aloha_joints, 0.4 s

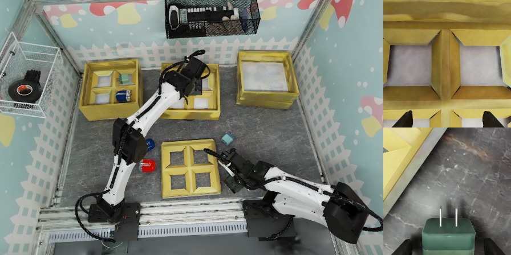R joints 49 58 21 -38 3 8, 122 -178 19, 20 16 -97, 64 -77 1, 63. L joints -38 132 132 -58 -18 -30, 478 -1 185, 59 -6 -81, -5 -100 4, 62. Camera -121 2 979, 45 -1 -89, -2 -100 0
[-0.670, 2.296, 2.301, -1.008, -0.317, -0.518, 0.67, 0.861, 1.010, 0.374, -0.669, 0.046, 0.148, 0.68]

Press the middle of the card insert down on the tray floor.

[-0.671, 2.337, 2.303, -0.999, -0.339, -0.504, 0.68, 0.859, 1.014, 0.374, -0.661, 0.046, 0.148, 0.69]
